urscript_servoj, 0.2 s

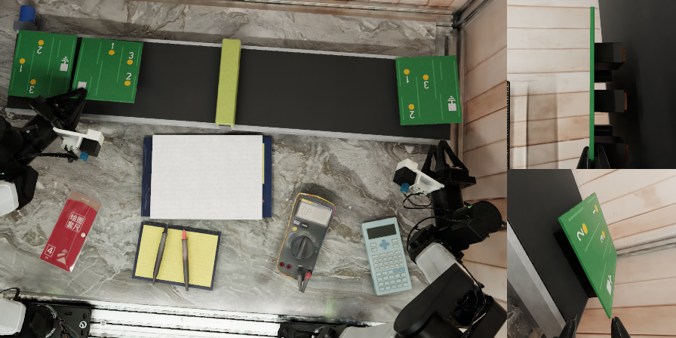R joints -40 117 44 55 -43 -81, 421 -508 84, 97 8 -24, 25 -35 90, 26. L joints 5 113 47 49 38 97, 481 242 108, 80 -55 -24, -23 9 -97, 3. Camera 252 -144 981, 11 2 -99, 7 -100 -1
servoj([-0.6924, 2.0357, 0.7598, 0.9604, -0.7482, -1.4178]) # right
rq_move(184) # right
servoj([0.0932, 1.9740, 0.8172, 0.8553, 0.6573, 1.6991]) # left
rq_move(247) # left

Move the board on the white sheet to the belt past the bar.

servoj([-0.7012, 2.0776, 0.8163, 0.9813, -0.7938, -1.4305]) # right
rq_move(181) # right
servoj([0.1002, 2.0173, 0.8043, 0.9781, 0.6805, 1.7063]) # left
rq_move(255) # left
